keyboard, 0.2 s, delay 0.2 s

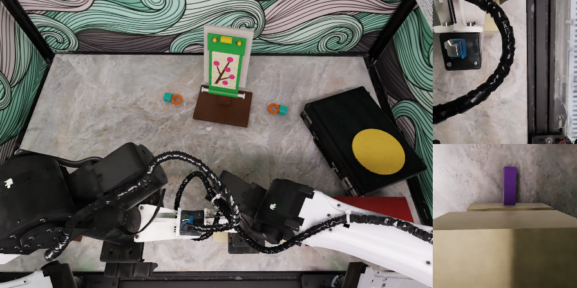R 51 622 128, -19 98 11, -1 -11 99, 82. L -100 485 81, 31 95 0, -2 1 -100, 94. Camera 708, 1 88 47, 100 -1 0

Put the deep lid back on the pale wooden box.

R> f8 w1 x40
